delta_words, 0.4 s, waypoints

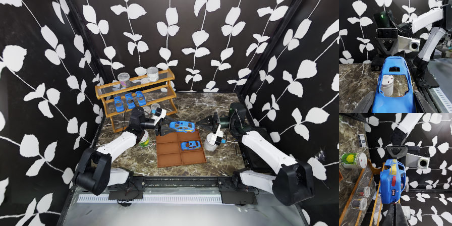R 152 580 379, -100 7 -1, -7 -100 3, 2. L 28 589 374, 100 0 -10, -10 -3 -99, 50. Camera 873, 1 79 61, 100 -1 0

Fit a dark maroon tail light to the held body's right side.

R left 7 down 1 away 4 cw 1 close 2 L right 1 tipaway 0 close 43
